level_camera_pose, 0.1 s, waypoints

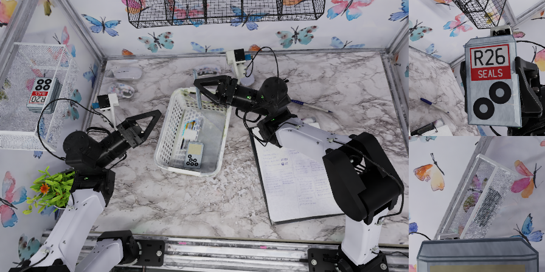R -71 560 401, -94 -19 28, -5 90 44, 57. L -188 571 325, 78 -2 63, 33 -83 -44, 85. Camera 854, -10 90 42, 99 11 0
R482640350406481528495590544057 L453643331578498563533417456085

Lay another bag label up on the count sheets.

R483636348406475521489586550046 L459643329579479557513414450086
